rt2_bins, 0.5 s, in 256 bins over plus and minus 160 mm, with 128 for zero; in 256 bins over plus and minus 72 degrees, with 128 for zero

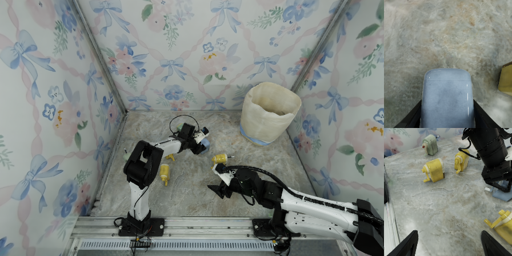R 167 -24 158, 43 74 -52, 86 -51 -1, 77. L 411 22 65, 38 -59 -71, -84 -55 1, 54. Camera -123 75 882, 63 0 -78, 0 -100 0

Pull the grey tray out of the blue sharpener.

0 128 128 127 128 128 128 46 92 136 163 127 126 104 146
